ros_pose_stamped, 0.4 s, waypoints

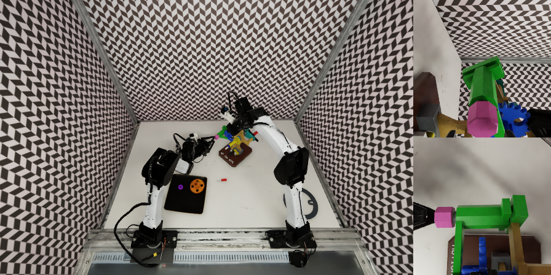R 487 -53 191, 39 38 -84, 70 -71 1, 5. L 475 36 121, 68 -74 -2, 2 -1 100, 34. Camera -120 56 881, 63 1 -78, 0 -100 -2
right_pose: {position: {x: 0.4871, y: -0.0533, z: 0.1910}, orientation: {x: -0.887, y: -0.365, z: -0.264, w: 0.104}}
right_gripper: {position: 0.0054}
left_pose: {position: {x: 0.4745, y: 0.0356, z: 0.1206}, orientation: {x: 0.665, y: 0.262, z: 0.252, w: 0.652}}
left_gripper: {position: 0.0345}

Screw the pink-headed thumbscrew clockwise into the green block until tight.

right_pose: {position: {x: 0.4888, y: -0.0527, z: 0.1924}, orientation: {x: -0.885, y: -0.365, z: -0.270, w: 0.104}}
right_gripper: {position: 0.0000}
left_pose: {position: {x: 0.4880, y: 0.0201, z: 0.1217}, orientation: {x: 0.666, y: 0.260, z: 0.251, w: 0.652}}
left_gripper: {position: 0.0341}
